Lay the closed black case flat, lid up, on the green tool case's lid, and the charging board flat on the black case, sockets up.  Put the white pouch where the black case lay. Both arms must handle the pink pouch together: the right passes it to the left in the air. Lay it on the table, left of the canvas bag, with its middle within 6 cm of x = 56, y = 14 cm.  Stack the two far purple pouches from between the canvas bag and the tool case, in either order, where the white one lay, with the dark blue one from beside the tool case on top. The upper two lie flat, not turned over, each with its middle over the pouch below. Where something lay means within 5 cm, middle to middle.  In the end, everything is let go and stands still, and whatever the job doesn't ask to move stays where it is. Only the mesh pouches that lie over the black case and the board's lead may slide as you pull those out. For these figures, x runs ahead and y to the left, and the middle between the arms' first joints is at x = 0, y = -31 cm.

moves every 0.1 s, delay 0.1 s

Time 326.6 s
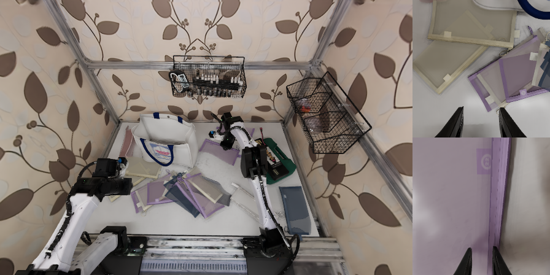C551 R531723410491599510540494591022 L414689334500591541600501498040

R498475505503498512500
R498474505502498514500
R497474505502497515500
R495474504503496515500
R494474503503496515500
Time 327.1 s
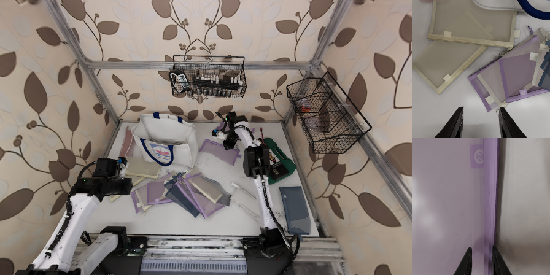C551 R533723411480598508541501591022 L414689334500591541600501498040

R493474503503496515500
R493473503503496516500
R493474503503496515500
R493475503503496513500
R493476503503496510500
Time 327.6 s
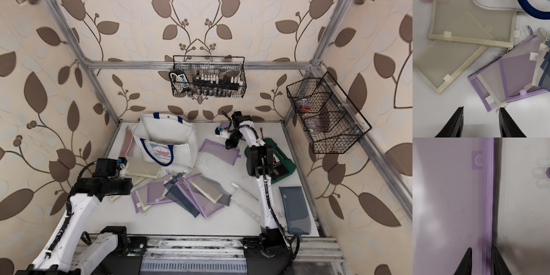C551 R534722411468595506540508591022 L414689334500591541600501498040

R492475503504496508500
R492474503504497507500
R492472502504498506500
R493473503505498505500
R495476503505498504500
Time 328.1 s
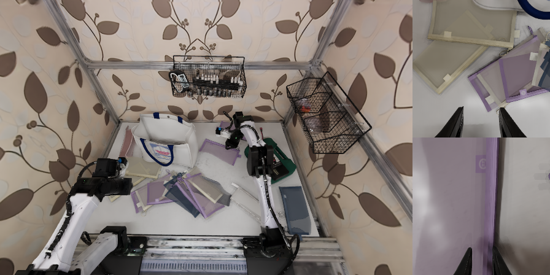C551 R533722411464593505537510592022 L414689334500591541600501498040

R497478503504499503500
R498479503504500502500
R500480503504500501500
R500483504504500500500
R501490503
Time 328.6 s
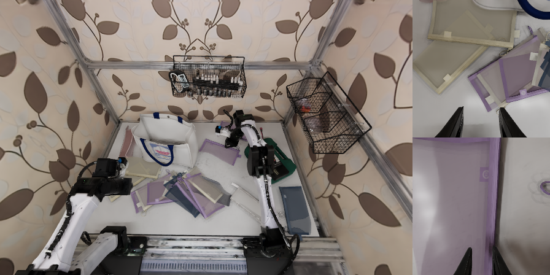C551 R532716411461592507536508593022 L414689334500591541600501498040

hold
R501505499
R501506499
R501506499
R501506499
R501506499
R501506499
R501506499
R501506499
R501505499
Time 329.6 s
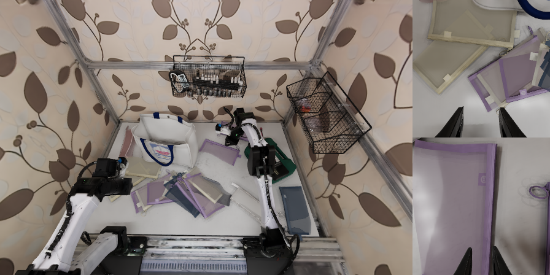C551 R532715412461592508536507593022 L414689334500591541600501498040

R501504500
R501503501
R501502501
R500502501
R500502501
R500502500
hold
R500502500
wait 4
R501503504501501501500
R502505508502502503500
R502509508502502503500
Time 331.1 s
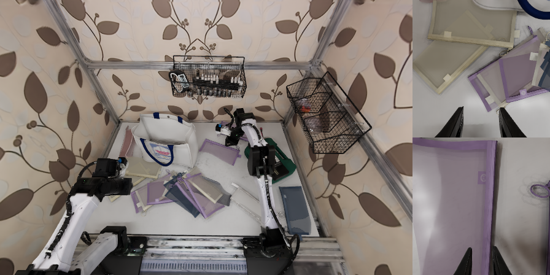C551 R532716412462592509536506593022 L414689334500591541600501498040

R501513507501502503500
R499514504501501503500
R496514503
R496514502
R495508504501500503500
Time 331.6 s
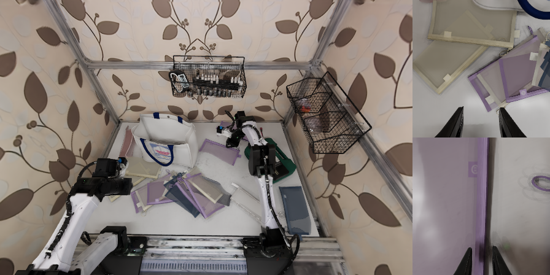C551 R534723413462592509538507592022 L414689334500591541600501498040

R495506505502500503500
R496508503501500503500
R496509501
R496506500
R496506499
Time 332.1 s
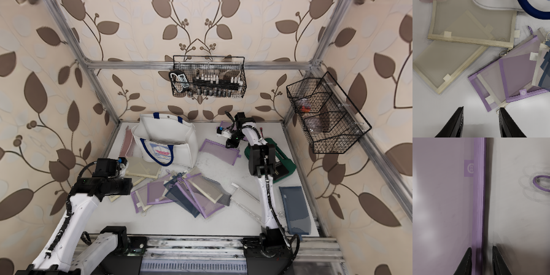C551 R533724414460591511538505593022 L414689334500591541600501498040

R497506499
R497506499
R498506498
R499506498
R499505498
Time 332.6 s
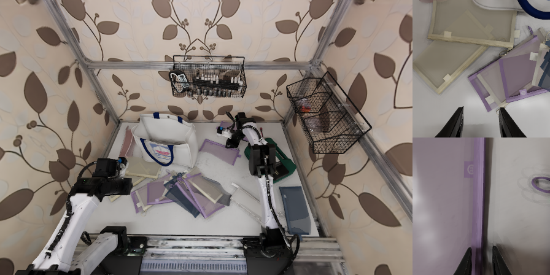C551 R533724415458590511538506593022 L414689334500591541600501498040

R500505498
R500505498
R500505498
R500505498
R500505498
R500505498
R500505498
R500505498
R500505498499500498484
R500506498499500498484
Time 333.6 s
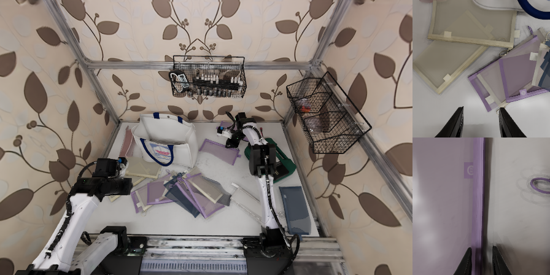C551 R533723415457590511538506592014 L414689334500591541600501498040

R501506498499500498491
R502506499
R502506499
R502506499
R502506499
R502506499
R502506499
R502506499
R502506499
R502506499
R502506498
R502506498
R502506498
R502506498
R502506498
R502499499
R501492499
R501485500
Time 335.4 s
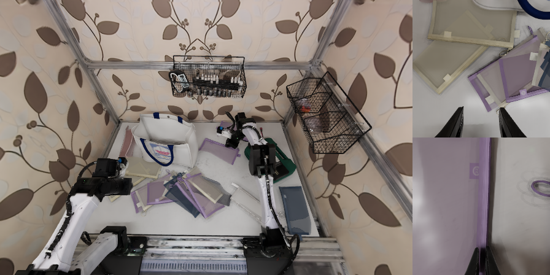C551 R532723415457590512538506592006 L414689334500591541600501498040

R501479501
R501480500
R501482499500500499506
R499483498
R499484499
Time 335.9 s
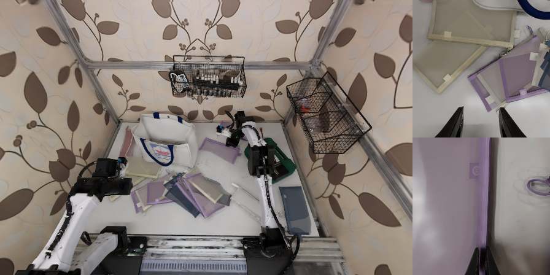C551 R533722415460591511538506592006 L414689334500591541600501498040

R499484499
R499484499
R499484500
R498485502
R497488503503499502500
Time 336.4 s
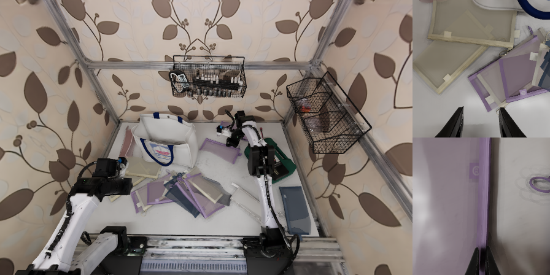C551 R533720414461591509538507592006 L414689334500591541600501498040

R497492503
R498495502
R497495502
R498495502
R498495502
R498495502
R499496501
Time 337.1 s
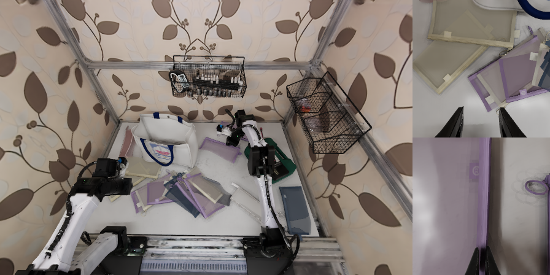C551 R533720415460591510538507592006 L414689334500591541600501498040

R499496501
R500496501
R500495501
R500495501
R500495501
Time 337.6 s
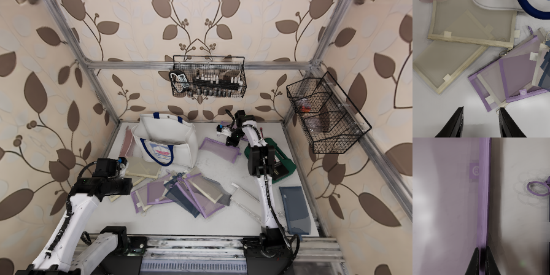C551 R533719415459591510538507592006 L414689334500591541600501498040

R500497501
hold
R501503499
R500503500
R503498497
R505494494
R506490489
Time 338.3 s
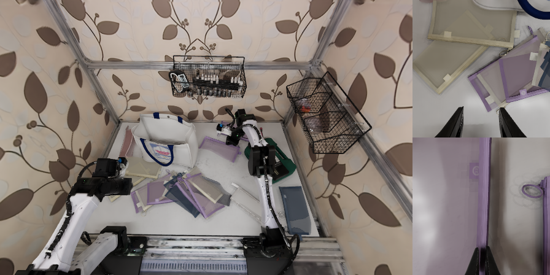C551 R533718414459591510537507592006 L414689334500591541600501498040

R507485487
R507483485
R507484485
R506486482
R506488480502502500500
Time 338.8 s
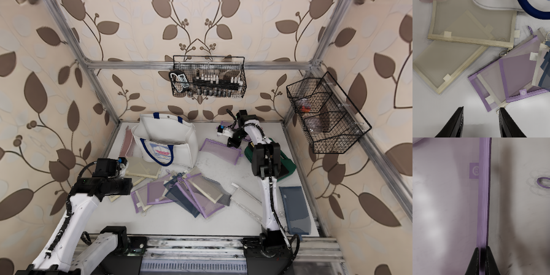C551 R534713406459591509537507593006 L414689334500591541600501498040

R506491479502503500500
R506493479502505500500
R505497479502506500500
R504500478502508500500
R503503479502509500500
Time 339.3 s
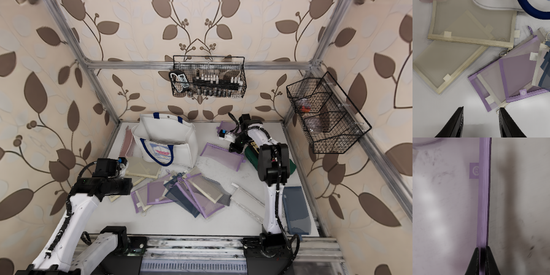C551 R535710393459591510539508592006 L414689334500591541600501498040

R503504479502510499500
R501508485502509499500
R501512490502508499500
R502517499502507498500
R503519503502505498500
